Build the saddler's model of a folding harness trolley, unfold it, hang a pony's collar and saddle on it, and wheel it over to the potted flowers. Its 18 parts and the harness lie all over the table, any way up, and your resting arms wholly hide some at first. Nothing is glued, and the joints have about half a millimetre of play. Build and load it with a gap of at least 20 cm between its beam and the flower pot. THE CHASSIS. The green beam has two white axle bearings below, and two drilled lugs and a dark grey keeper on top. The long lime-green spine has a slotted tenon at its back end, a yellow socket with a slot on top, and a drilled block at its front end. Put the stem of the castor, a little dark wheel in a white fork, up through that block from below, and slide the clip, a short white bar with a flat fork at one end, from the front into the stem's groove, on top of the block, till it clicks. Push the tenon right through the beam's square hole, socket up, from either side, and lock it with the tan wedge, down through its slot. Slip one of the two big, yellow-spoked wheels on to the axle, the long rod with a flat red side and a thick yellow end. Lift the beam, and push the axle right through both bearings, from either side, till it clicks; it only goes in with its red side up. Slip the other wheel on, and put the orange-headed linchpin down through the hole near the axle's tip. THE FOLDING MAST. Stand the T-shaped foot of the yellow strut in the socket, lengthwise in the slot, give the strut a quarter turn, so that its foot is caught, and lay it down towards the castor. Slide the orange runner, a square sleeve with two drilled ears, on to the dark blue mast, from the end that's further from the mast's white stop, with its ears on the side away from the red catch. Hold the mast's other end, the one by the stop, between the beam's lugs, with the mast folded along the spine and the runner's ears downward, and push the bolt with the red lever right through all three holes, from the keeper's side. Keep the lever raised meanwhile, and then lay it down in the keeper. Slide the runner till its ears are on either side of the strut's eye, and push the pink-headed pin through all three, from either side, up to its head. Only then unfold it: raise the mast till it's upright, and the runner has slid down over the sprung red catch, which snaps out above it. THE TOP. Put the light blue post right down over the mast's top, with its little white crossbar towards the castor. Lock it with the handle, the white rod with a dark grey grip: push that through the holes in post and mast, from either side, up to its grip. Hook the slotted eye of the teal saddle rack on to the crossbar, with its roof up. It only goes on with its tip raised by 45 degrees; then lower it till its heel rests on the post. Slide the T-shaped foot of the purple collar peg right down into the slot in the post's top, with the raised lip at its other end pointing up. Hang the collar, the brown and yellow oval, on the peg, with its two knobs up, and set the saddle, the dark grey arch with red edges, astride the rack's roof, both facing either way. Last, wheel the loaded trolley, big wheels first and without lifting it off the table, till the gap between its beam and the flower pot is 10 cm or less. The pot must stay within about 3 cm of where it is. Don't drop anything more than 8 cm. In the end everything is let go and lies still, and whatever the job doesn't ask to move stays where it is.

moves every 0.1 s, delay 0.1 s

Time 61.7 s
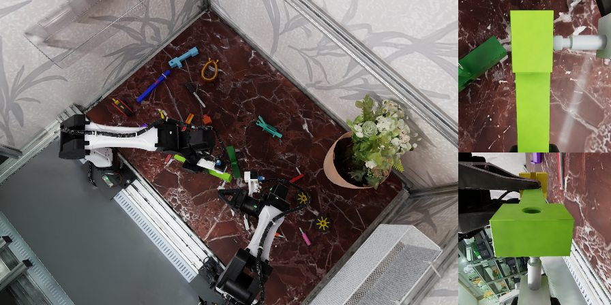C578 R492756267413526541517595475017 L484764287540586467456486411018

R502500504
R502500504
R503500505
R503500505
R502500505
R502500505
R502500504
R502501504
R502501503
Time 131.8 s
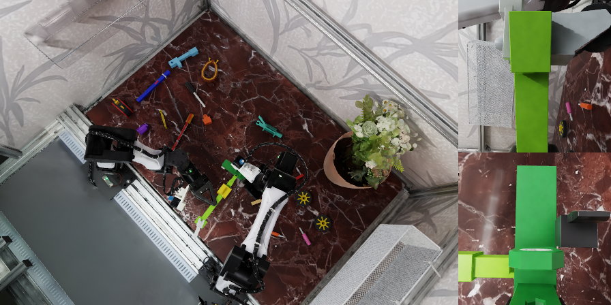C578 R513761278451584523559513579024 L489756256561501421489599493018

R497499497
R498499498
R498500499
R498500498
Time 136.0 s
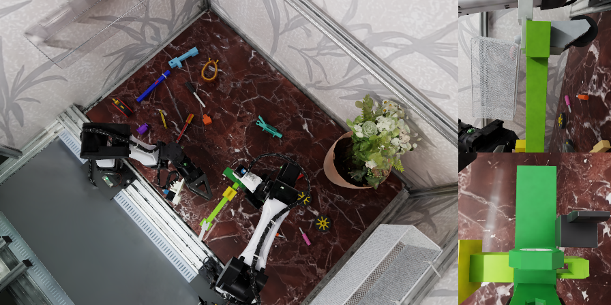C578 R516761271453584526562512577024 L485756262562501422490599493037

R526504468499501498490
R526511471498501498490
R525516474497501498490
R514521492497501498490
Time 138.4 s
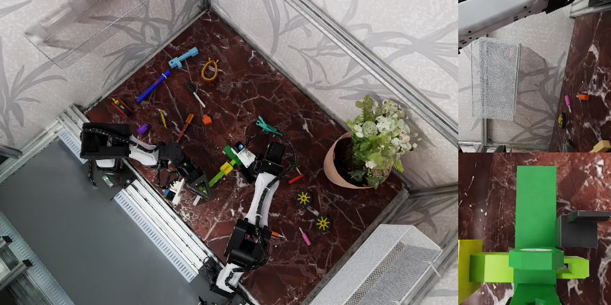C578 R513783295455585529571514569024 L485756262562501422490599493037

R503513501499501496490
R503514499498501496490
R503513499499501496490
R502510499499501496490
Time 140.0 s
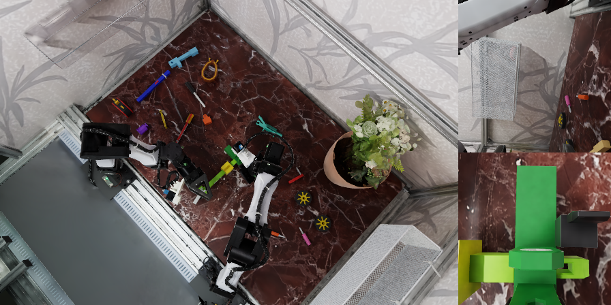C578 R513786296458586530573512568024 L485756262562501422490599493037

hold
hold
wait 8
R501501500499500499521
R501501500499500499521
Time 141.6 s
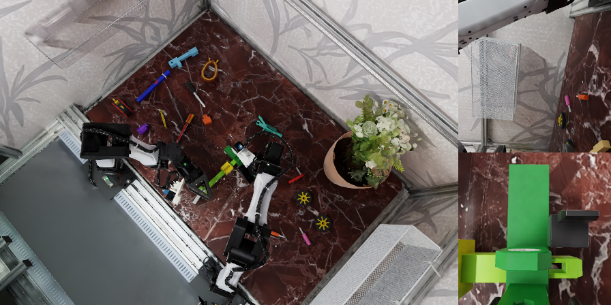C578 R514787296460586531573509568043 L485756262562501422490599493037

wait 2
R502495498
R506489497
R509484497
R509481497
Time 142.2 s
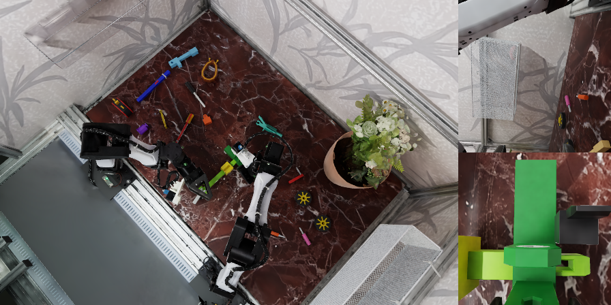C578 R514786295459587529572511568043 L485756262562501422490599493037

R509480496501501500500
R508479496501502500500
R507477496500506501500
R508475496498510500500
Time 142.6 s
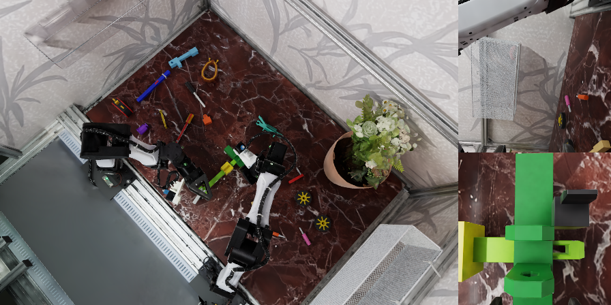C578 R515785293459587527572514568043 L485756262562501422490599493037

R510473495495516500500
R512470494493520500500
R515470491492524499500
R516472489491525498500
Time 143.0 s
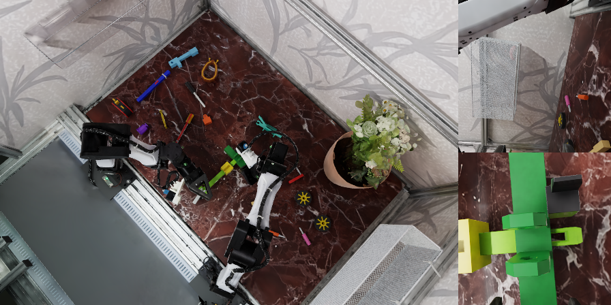C578 R516782292460588525579520557043 L485756262562501422490599493037

R517475486490527498486
R517477485490527498486
R517479484490527498492
R517481483490527498500
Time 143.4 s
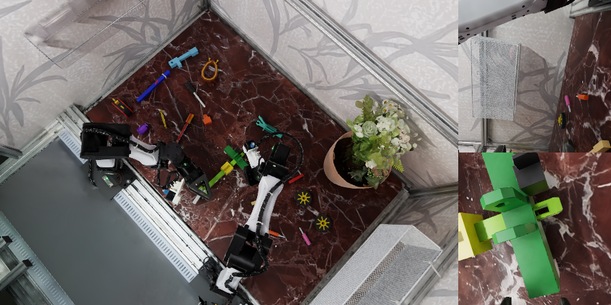C578 R519779288465591522590526536030 L485756262562501422490599493037

R516483482490528497500
R515484482491528497500
R515486480491528497500
R516487479491528497500
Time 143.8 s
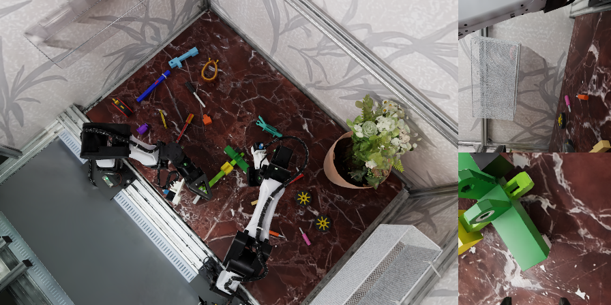C578 R522777284470593520595528511030 L485756262562501422490599493037

R516489479491528497500
R516489479491528497500
R515490479491528496500
R515490479491529496500
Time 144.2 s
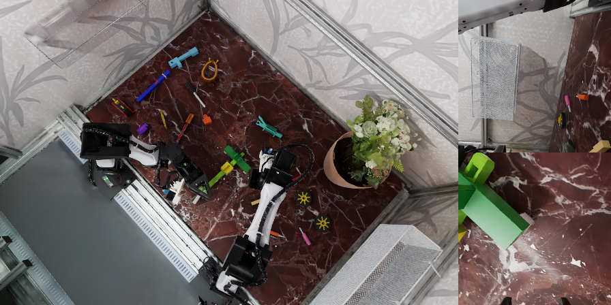C578 R525776280475595517595527484030 L485756262562501422490599493037

R515490479492529495500
R516491479492529495500
R516491479493529494500
R516492479493529494500
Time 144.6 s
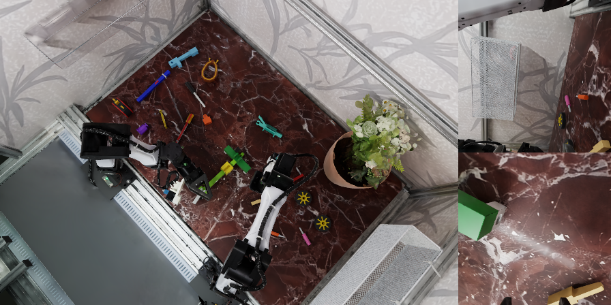C578 R527776275481597512588523459030 L485756262562501422490599493037

R515492479493529494500
R516493480494529494500
R515493481494529493500
R515494481494529493500
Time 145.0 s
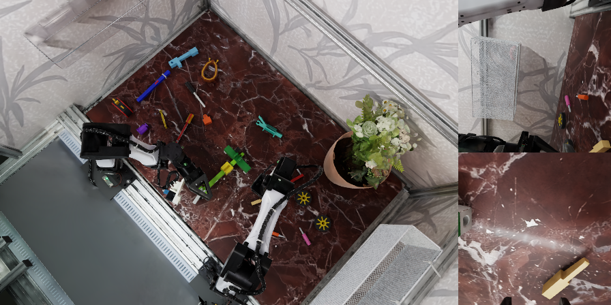C578 R530777270485599508576516437030 L485756262562501422490599493037

R513492486496522493500
R512493487497521493500
R512493487497520493500
R512493487498519493500
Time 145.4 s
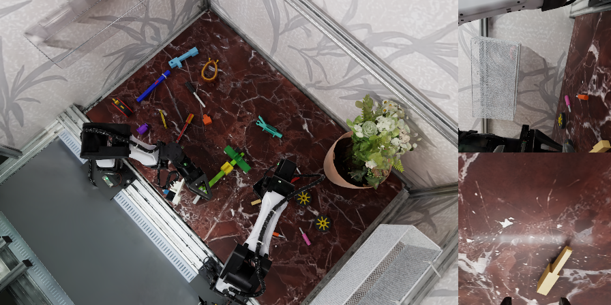C578 R531778267489599505562510422030 L485756262562501422490599493037

R512494488498521492500
R511495489497523491500
R511496492498522491500
R510496494499520491500
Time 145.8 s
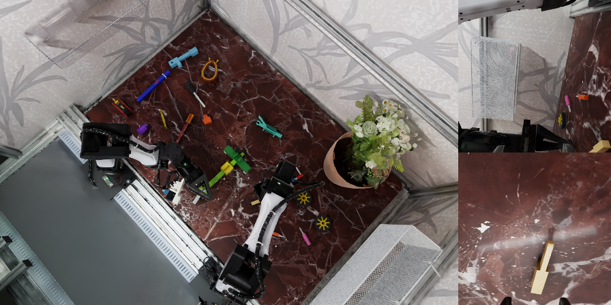C578 R532779264492600501547504412030 L485756262562501422490599493037

R509495496500514492500
R508493497501510493500
R508491499502506494500
R507491499502504494500
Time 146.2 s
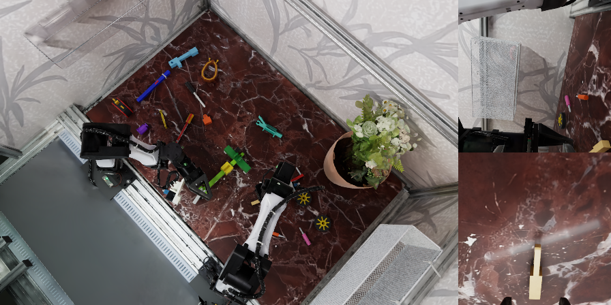C578 R533780263495600499536501407030 L485756262562501422490599493037

R506491499502502494500
R506491499502502494500
R505492499502501495500
R503494499501501497500
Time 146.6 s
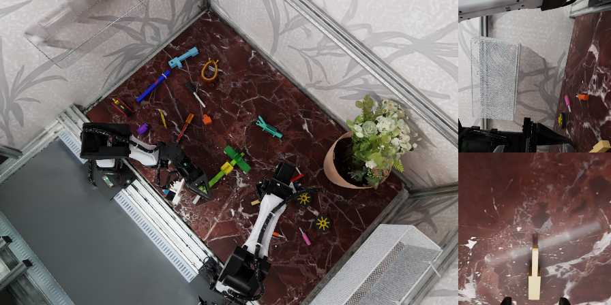C578 R534779263498600500534501406030 L485756262562501422490599493037

R502498499
hold
hold
hold
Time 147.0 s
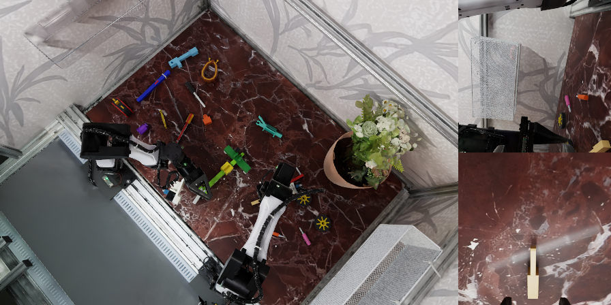C578 R535778263500600501533501406030 L485756262562501422490599493037

hold
R499506500
R500511501
R500516501
R500518503
R501521503
R501522504
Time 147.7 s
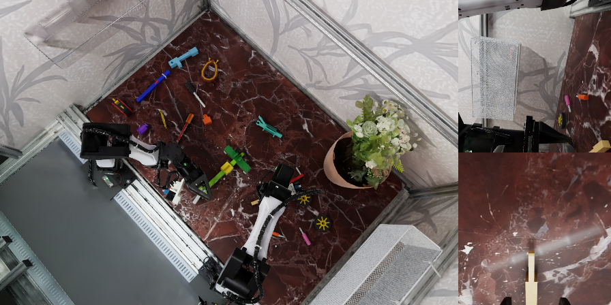C578 R535780262501600501533501406030 L485756262562501422490599493037

R500524504
R500523503
R500520502
R500517502
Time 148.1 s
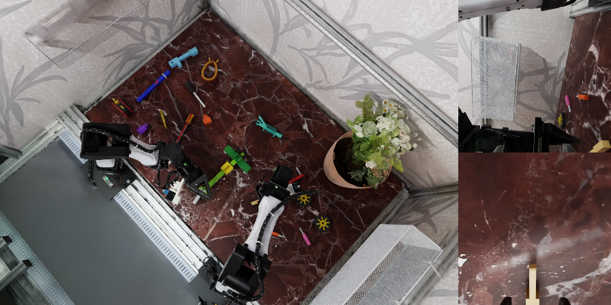C578 R535785263501600502533501406030 L485756262562501422490599493037

R500517502
R500518501
R499518501
R499518501
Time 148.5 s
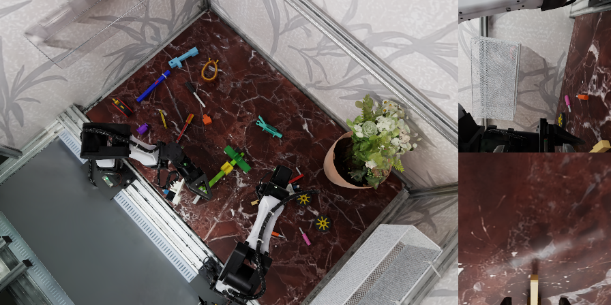C578 R535787263501600502533502406030 L485756262562501422490599493037

R499514501
R499512500
R499510500
R498510499
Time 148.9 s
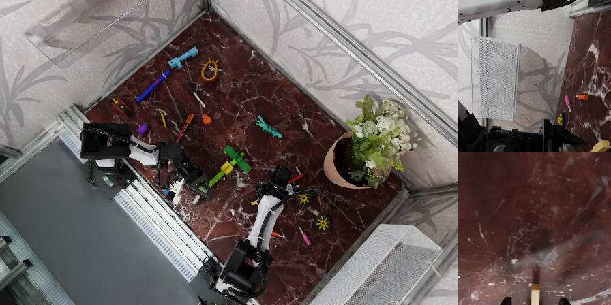C578 R535789264501600503533502406030 L485756262562501422490599493037

R498509499498500502500
R498510499498500502500
R498508499
R499505499
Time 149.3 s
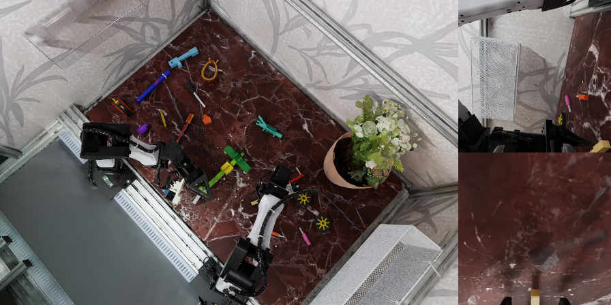C578 R535791263501600501533501406030 L485756262562501422490599493037

hold
hold
R499500500500500501470
R499500500500500501470
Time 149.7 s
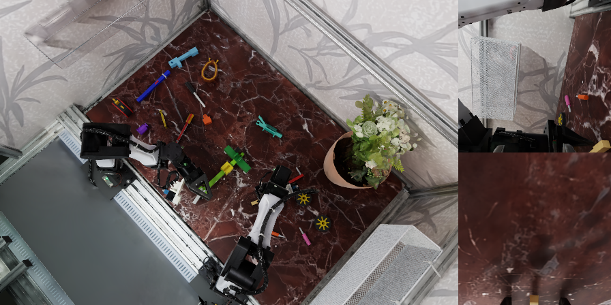C578 R535791263500600501533501406021 L485756262562501422490599493037

R499500500500500501489
hold
hold
hold
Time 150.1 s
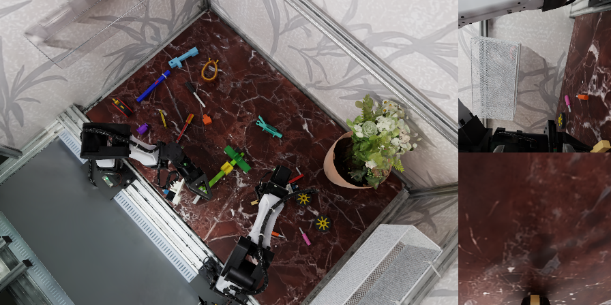C578 R535792263500600501533501406004 L485756262562501422490599493037

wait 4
R500495500 L499498503497499503500
R500490500 L498497506495497506500
R500485500 L495495511490495511500
R501480502 L493492517487493514500
R502479504504501497497 L492488522484492516500
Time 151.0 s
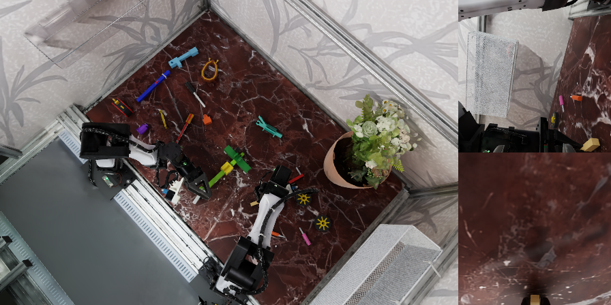C578 R534791262498600499533500406004 L484757263564502423482598488037

R502479505507501495497 L493486523483491517500
R502472510512503491497 L493488523482491518500
R500466514517505487497 L494490523481492519500
R499460522521506484497 L495492524480492519500
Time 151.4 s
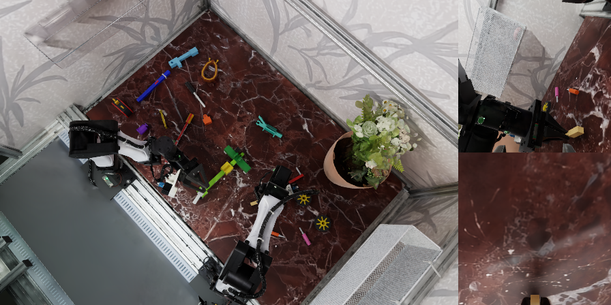C578 R534787263500600503532503405004 L482753270570501428470591471037

R500458528524508483497 L495493524480492520500
R502456533526509484497 L494493522479493519490
R503456535527511484497 L494492522479493518490
R503454536528511486497 L495494522478493518494
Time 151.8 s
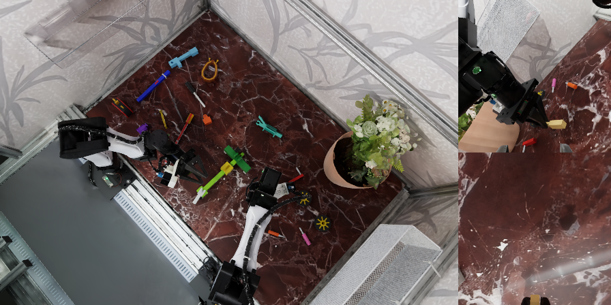C578 R531777269513597521529516406004 L481750277576500435459578452031

R502452537529511486497 L496494521478493518500
R502450538531511488497 L497493521478493517500
R502449539532511489497 L497493521478493517500
R502448539533512490497 L497494521477493516500
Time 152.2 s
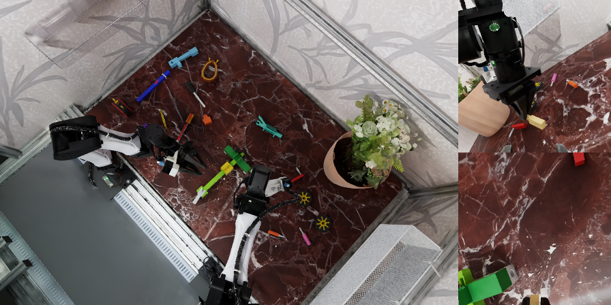C578 R528768278524588540524534409004 L480748284581500441452559435028

R501446539533512491497 L497494520477493516500
R501445539534511493497 L498494519476493516500
R501443538535511494497 L499493520476493515500
R501442537536511495497 L500493520476492514500
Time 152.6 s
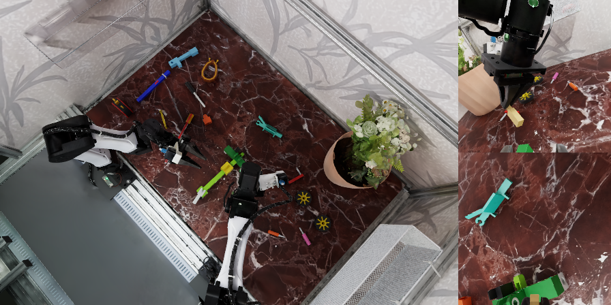C578 R526760287532576557520554418004 L480746290585500447450536421028

R500441536537510496497 L501493521476492513500
R499440535538509497497 L502490520476492512500
R500438533538509498497 L503488521476492511500
R499439532538509500497 L504487520476492510500
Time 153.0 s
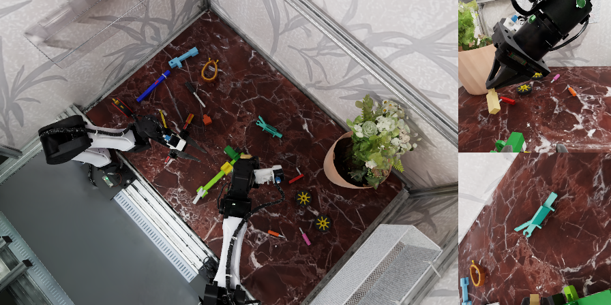C578 R524751297537559572516572433004 L480746296588501453453509412028

R499440531538508501497 L505485520477491509500
R499447528538507502497 L506484520477491508500
R499454526536507503497 L506483520477491507500
R499459521535506504497 L507483520476491507500
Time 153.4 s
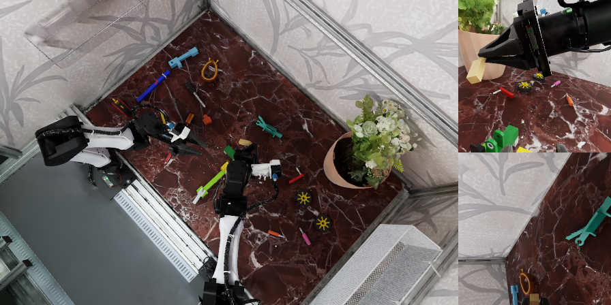C578 R523741305540537584511588455004 L481745301592501460461483410028

R498459518536505505497 L507483520476491506500
R500461512533504505497 L507482519476491506500
R501465508530504504497 L508482519476491505500
R501466504524503503497 L508482517476491504500
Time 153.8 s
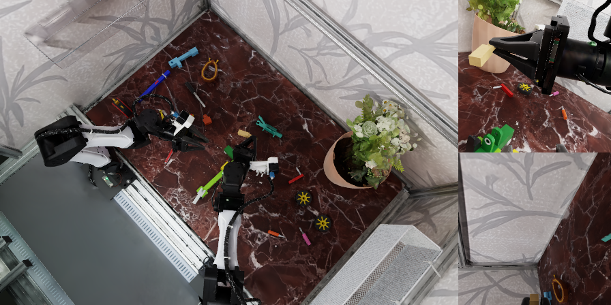C578 R522739311542520589506597475004 L483743306594501467470458414028

R500469501519502501497 L509482516476491504500
R500471499515502500497 L509482516476491503500
R500475498512502500497 L510482515476491503500
R500479498509502500497 L510482514476491502500
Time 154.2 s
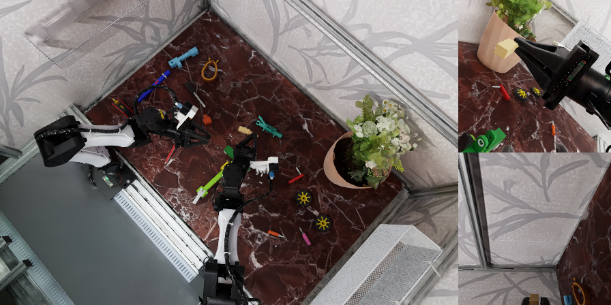C578 R522736312542511590503599486004 L485741310597500475481436425028

R500482498508501499497 L510483514475491502500
R500483498507501499497 L511484512475491501500
R500486498506501499497 L511484511475491501500
R500489498504501499497 L512485511475491501500
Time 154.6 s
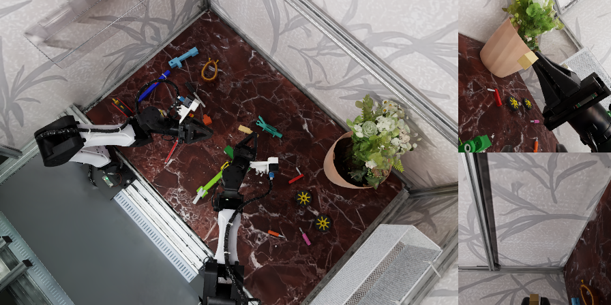C578 R522733312543507590503599490004 L488739313599499483489419442028

R500492499 L513486511475491501500
R500495499 L514488510474491500500
R500496499 L514489509474491500500
R500497499 L514489508474491499500
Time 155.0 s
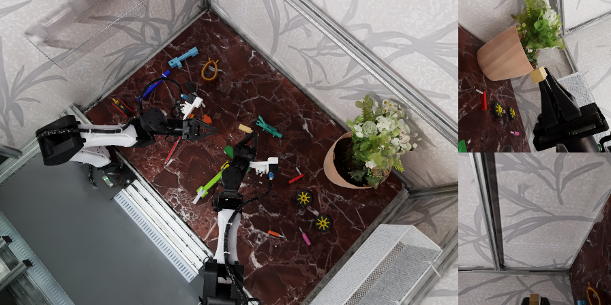C578 R522732312544505590504600493004 L491737315600499491495407464028

R500497499 L513487507477492498500
R500497499 L510487506482493497500
L509488506484493497500
L510488504484493497500
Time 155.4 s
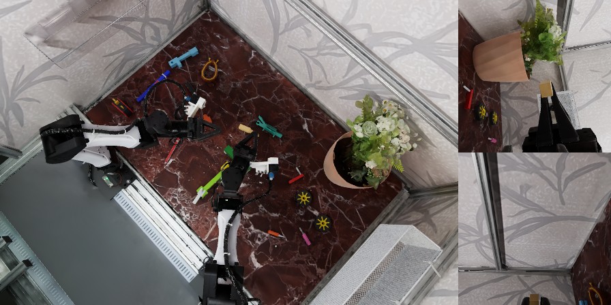C578 R522731311544504590504600494004 L495737315600499498498401486028

L510487503485494497500
R500502500 L509487503486494496500
L508489504487494497500
R500502501 L506490504491495497500
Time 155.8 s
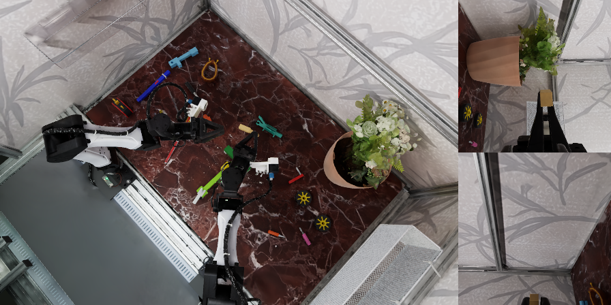C578 R522731311544504590504600494004 L497736315600498503498400502028

R500502501 L504489504495497497500
L502489504499498497500
L502489502500499497500
L502489502501499497500
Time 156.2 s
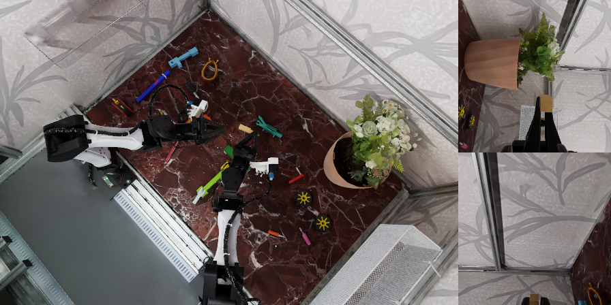C578 R522731311544504590504600493004 L498736315600498505498400508028

L502489502501499497500
L502491502501499498500
L501494501
L500496500
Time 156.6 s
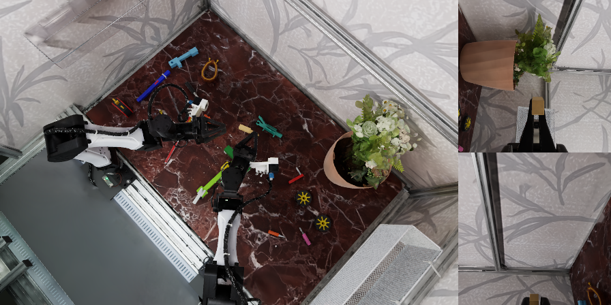C578 R522731311544504590504600493004 L498734316600497506496400508028

hold
hold
L510498500
L519498501501499500500
L519499501
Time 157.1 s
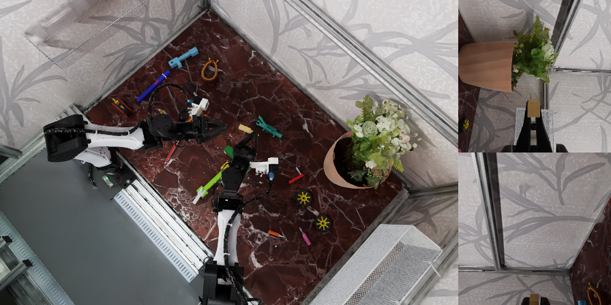C578 R522731311544504590504600493004 L500733316600496507495400508028

L518504500
L515504501
L517503501
L512504501
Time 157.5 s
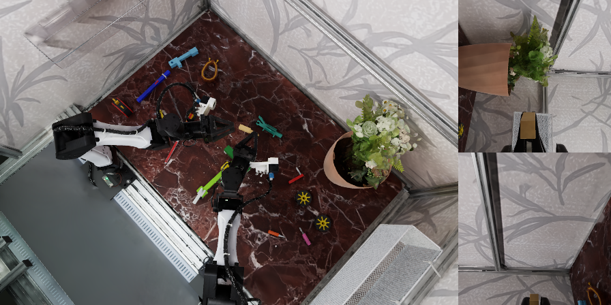C578 R522731311544504590504600493004 L506732316600495507495400508028

L509505500
L508506500
L510505500
L511506500
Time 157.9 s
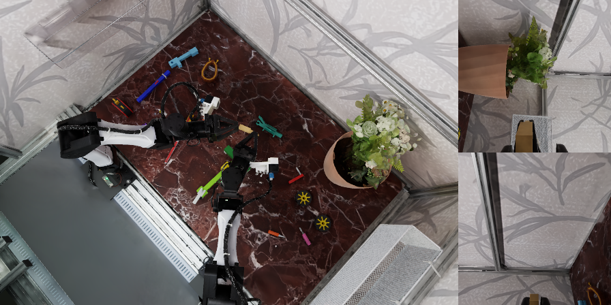C578 R522731311544504590504600493004 L509731317600495507494400508028

L510506500
L509507500
L506507500
L504507500
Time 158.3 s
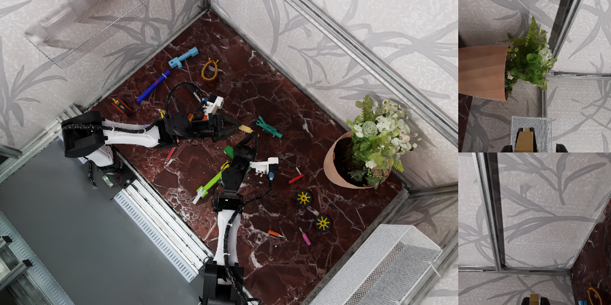C578 R522731311544504590504600493004 L511731317600495508494400508028

L502507499
L502506499
L502507499
L502506499
L502506499
L501504499
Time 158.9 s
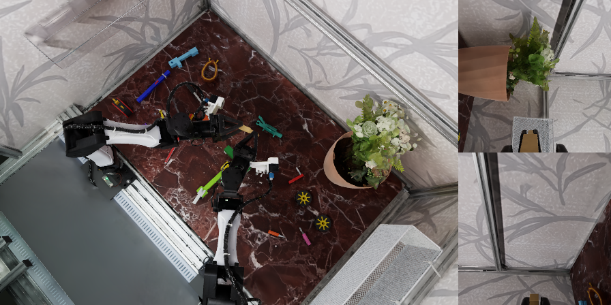C578 R522731311544504590504600493004 L512732317600496507495400508028

hold
hold
L500500500501499500481
L500500501500499500481
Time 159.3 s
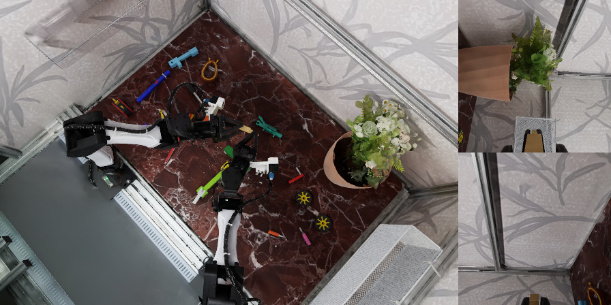C578 R522731311544504590504600493004 L512733317600497507496400507024

L500500500500499500490
hold
hold
hold
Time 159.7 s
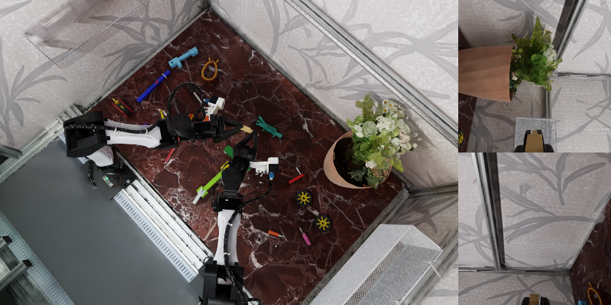C578 R522731311544504590504600493004 L512733317600497508496400507012

L500499500500500500488
L500500501500500500488
L500500501500500500489
L500500500
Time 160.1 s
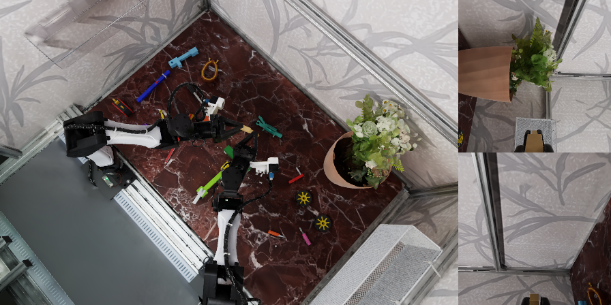C578 R522731311544504590504600493004 L512733317600497508496400507011

hold
hold
L500499500
L500500500
hold
R500500499500500500514
R500500499500500500514
R500500499500500500511
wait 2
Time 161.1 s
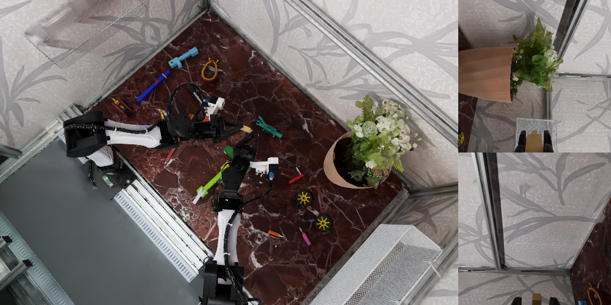C578 R522731311544504590504600493017 L512733317600497508497400507011

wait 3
R497500493
R494500487
R491500481
R488496477
R488493476501499499500
R490494477500499499500
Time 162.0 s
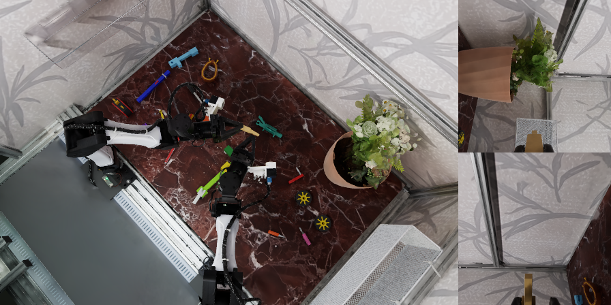C578 R520732307543505590504600492017 L512733317600497508497400507011

R495507477495496497500 L500497500502500503490
R497519478491493494500 L500495499504499507490
R498534477487490493500 L500496499506499512490
R497542477486488492500 L499496497508498516490
